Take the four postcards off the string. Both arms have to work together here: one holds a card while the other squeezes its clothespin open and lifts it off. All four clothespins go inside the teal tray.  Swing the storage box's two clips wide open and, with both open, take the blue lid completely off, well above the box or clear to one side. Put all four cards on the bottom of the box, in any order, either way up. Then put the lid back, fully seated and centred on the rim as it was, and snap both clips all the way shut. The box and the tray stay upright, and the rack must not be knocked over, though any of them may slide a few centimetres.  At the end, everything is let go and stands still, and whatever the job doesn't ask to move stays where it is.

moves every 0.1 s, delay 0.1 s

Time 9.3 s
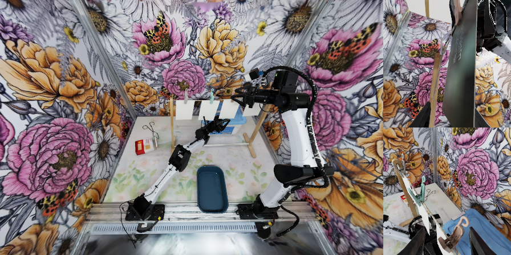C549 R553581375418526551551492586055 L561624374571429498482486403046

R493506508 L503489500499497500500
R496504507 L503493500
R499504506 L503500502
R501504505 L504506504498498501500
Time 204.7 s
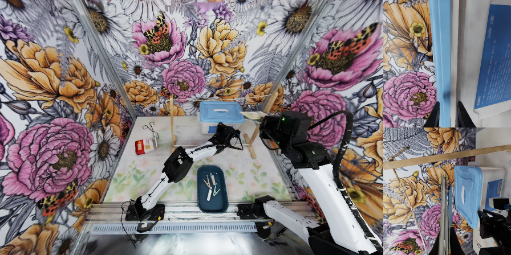C549 R588602350508534594492594466008 L552654389508519598498598481024

L509488498504499496500
L510486499504499495500
L512488500504499495500
L513490499504499496500
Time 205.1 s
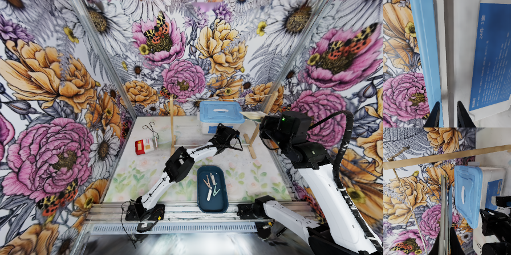C549 R588602350508534594492594466008 L552657390508519598497598481024

L512490498504499496500
L510488497504499496500
L508486496503500496500
L507483496504500496500
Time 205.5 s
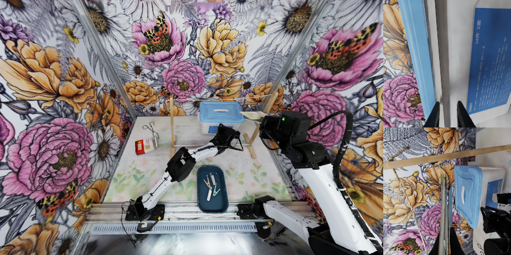C549 R588602350508534594492594466008 L554659391507519598497598481024

L507483496504500496500
L507483496504500496500
L507484496503500496500
L505487498503500496500
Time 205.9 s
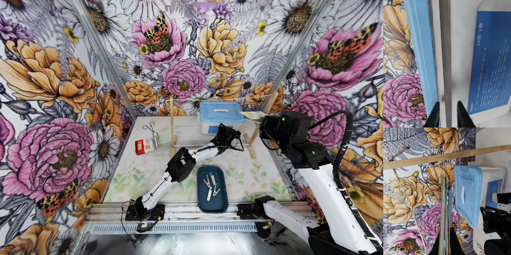C549 R588602350508534594492594466008 L555657390507517598498598483024

L502493499
L499498501
L498501501
L498502501
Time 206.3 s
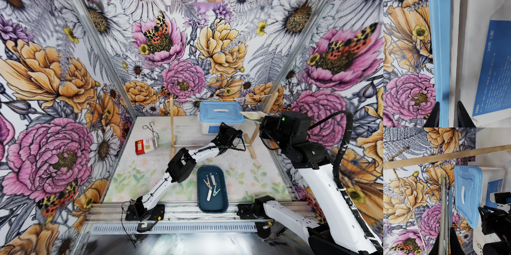C549 R588602350508534594492594466008 L556654389508515599501599485024

L499502500
L499502500
L500502500
L499502500
L500502499
L500502499
L500502500
L499502500
L500502500
L500502499
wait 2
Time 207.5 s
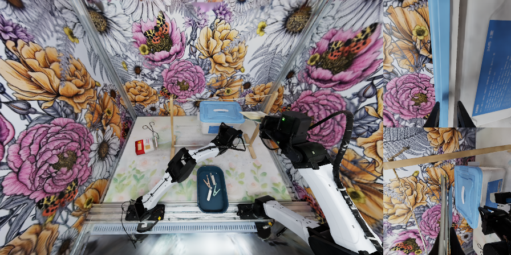C549 R588602350508534594492594466008 L556654389508515599501599485024

hold
hold
hold
L500499500500500500540
L500499500500500500540
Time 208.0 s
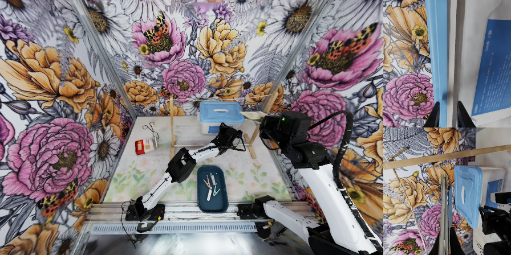C549 R588602350508534594492594466008 L556655389508515599500599485033

L500499500500500500540
L500499500500500500527
L500499500500500500517
L500499500500500500505
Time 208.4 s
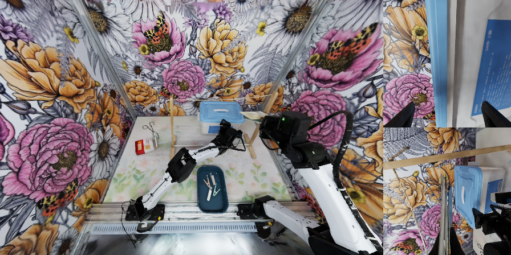C549 R588602350508534594492594466008 L556655389508515599500599485087

hold
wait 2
L494500505497501500500
L487501510494502500500
L482503514490502500500
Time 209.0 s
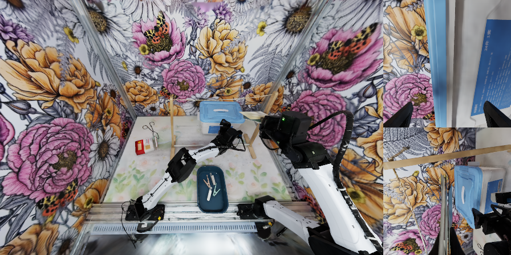C549 R588602350508534594492594466008 L556656389508516598500599484090

L475503519488501499500
L474500520488501498500
L478496517490501497500
L486494511492502496500
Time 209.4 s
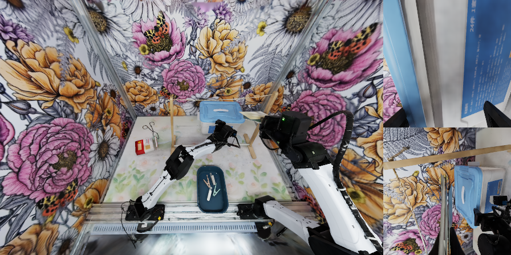C549 R588602350508534594492594466008 L549662395508528596497596472090

L491499507494502497500
L494503504496501498500
L494507504497500499500
L493507502497500500500
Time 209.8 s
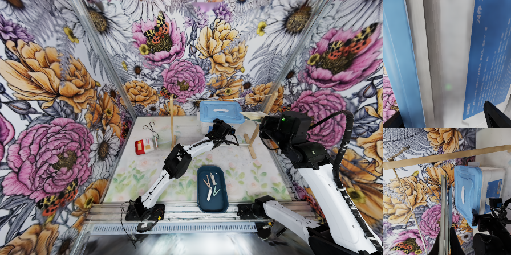C549 R588602350508534594492594466008 L548662396509531595500595469090

L493508501497500500500
L493508499
L493508497497500501500
L493509495496500501500
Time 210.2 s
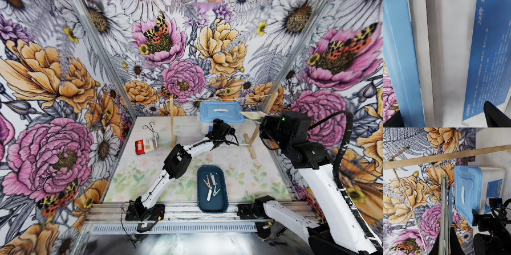C549 R588602350508534594492594466008 L548662396510530595501595469090

L493509494496500502500
L493511494496500502500
L494513494496499503500
L494514494496499503500
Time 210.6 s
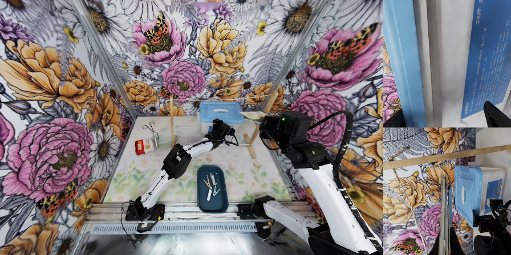C549 R588602350508534594492594466008 L547663396511531594501595468090

L496509495
L496509493
L495509492498499502500
L494509491497499502500
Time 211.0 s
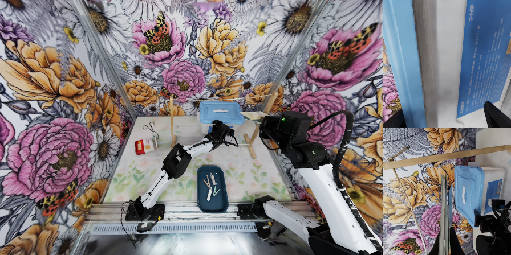C549 R588602350508534594492594466008 L547664395511531594502595469091

L494509490497499503500
L495509489497499503500
L495509488497499504500
L496510489497499504500
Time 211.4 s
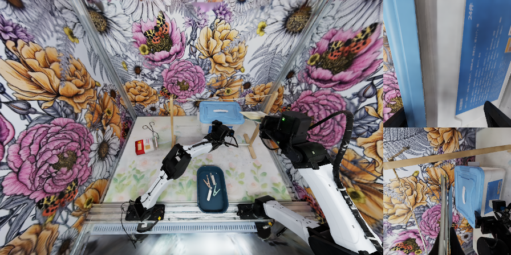C549 R588602350508534594492594466008 L546664394511531595503595469091

L496509490497499504500
L497509491496500504500
L497509492496500504500
L498501494498500504500
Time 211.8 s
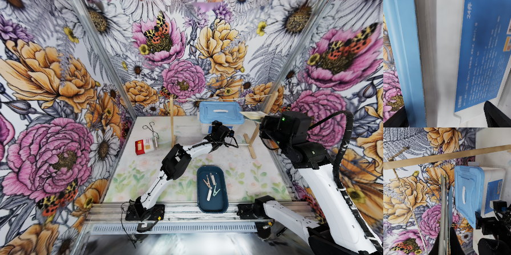C549 R588602350508534594492594466008 L546664393510530595503595469091

L499492495500500504500
L506488496503500503500
L513483496506499503500
L519478497509499502500
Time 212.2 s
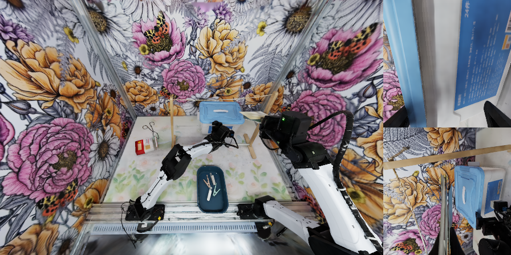C549 R588602350508534594492594466008 L546664392509530595501595469091

L524474500512499500500
L523480503512498500500
L521485506512497501500
L513490508509497501500
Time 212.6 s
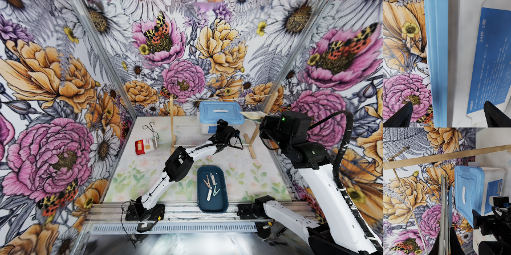C549 R588602350508534594492594466008 L553657391509522597501598478091

L506490509507498500500
L501491508505498499500
L501491508504499499500
L502493507504499498500
